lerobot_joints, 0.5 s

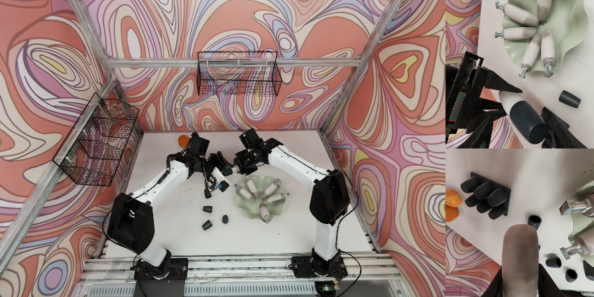R joints 35 113 98 -49 -14 94, 374 0 151, 22 44 -87, -78 -45 -43, 32. L joints -25 92 72 -34 33 116, 332 48 190, 22 -71 -67, -37 57 -73, 63. Camera -119 65 896, 63 0 -78, -1 -100 -1
{"right_j1.pos": 34.6, "right_j2.pos": 112.7, "right_j3.pos": 97.9, "right_j4.pos": -48.5, "right_j5.pos": -13.8, "right_j6.pos": 93.9, "right_grip.pos": 34, "left_j1.pos": -24.8, "left_j2.pos": 91.7, "left_j3.pos": 72.5, "left_j4.pos": -34.0, "left_j5.pos": 33.4, "left_j6.pos": 116.5, "left_grip.pos": 66}

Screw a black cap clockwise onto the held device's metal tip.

{"right_j1.pos": 34.7, "right_j2.pos": 112.8, "right_j3.pos": 97.8, "right_j4.pos": -47.8, "right_j5.pos": -14.3, "right_j6.pos": 93.7, "right_grip.pos": 0, "left_j1.pos": -24.4, "left_j2.pos": 88.9, "left_j3.pos": 67.9, "left_j4.pos": -23.6, "left_j5.pos": 34.8, "left_j6.pos": 108.7, "left_grip.pos": 65}
